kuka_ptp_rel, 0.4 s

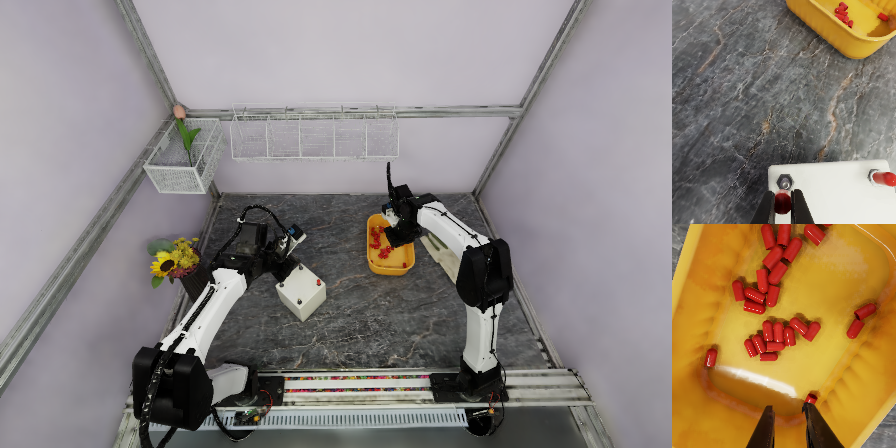R joints 20 118 103 -64 -1 -3, 419 -151 96, 17 8 -98, 38 -93 -1, 21. L joints -10 71 55 -36 24 29, 311 178 171, 47 -50 -72, -73 -68 0, 8. Camera -124 60 877, 63 -1 -78, -2 -100 0

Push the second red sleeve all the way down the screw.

R: PTP_REL {A1 -0.73, A2 5.32, A3 4.95, A4 -0.12, A5 2.47, A6 13.12}
R: GRIP(21.0)
L: PTP_REL {A1 -0.77, A2 0.38, A3 -1.11, A4 1.78, A5 -0.47, A6 -0.69}
L: GRIP(3.2)
